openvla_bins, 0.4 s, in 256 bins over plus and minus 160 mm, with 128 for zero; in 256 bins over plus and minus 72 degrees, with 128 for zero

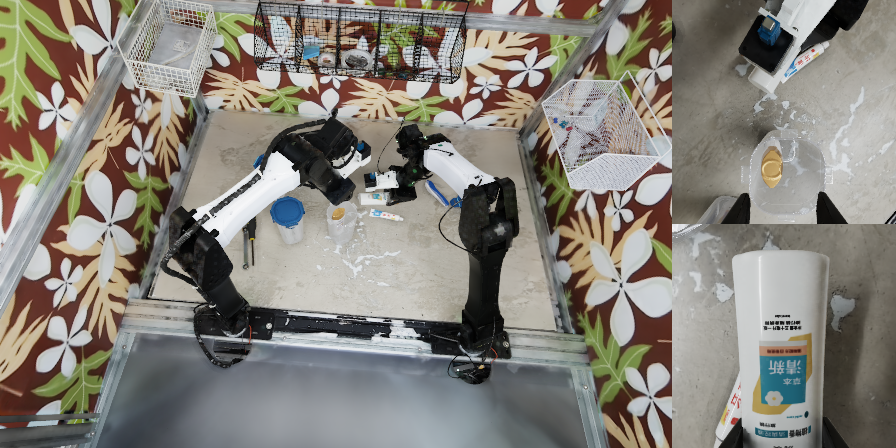R 156 -79 1037, -35 44 83, -11 -90 43, 41. L 19 -79 860, 37 21 91, 62 67 -41, 37. Camera 944, 2 -47 -88

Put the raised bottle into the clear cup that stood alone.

109 130 54 138 101 178 99 138 70 95 109 150 84 132
